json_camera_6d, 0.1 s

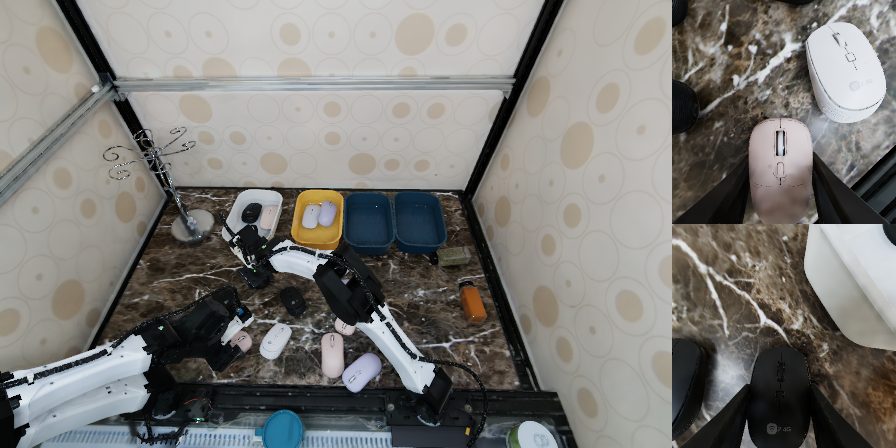R -247 152 974, -39 34 86, 62 -59 52, 58. L -267 320 833, 30 38 88, 70 54 -47, 57. Camera 858, 0 -66 -75
{"right": {"position": [-0.247, 0.152, 0.974], "rotation": [-0.678, -0.735, -0.020, 0.623, -0.589, 0.515], "gripper": 0.058}, "left": {"position": [-0.267, 0.320, 0.833], "rotation": [0.651, -0.752, 0.102, 0.699, 0.541, -0.468], "gripper": 0.057}}

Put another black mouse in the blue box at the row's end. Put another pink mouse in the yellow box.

{"right": {"position": [-0.246, 0.153, 0.973], "rotation": [-0.683, -0.731, -0.010, 0.621, -0.588, 0.518], "gripper": 0.045}, "left": {"position": [-0.267, 0.320, 0.833], "rotation": [0.651, -0.752, 0.102, 0.699, 0.541, -0.468], "gripper": 0.044}}
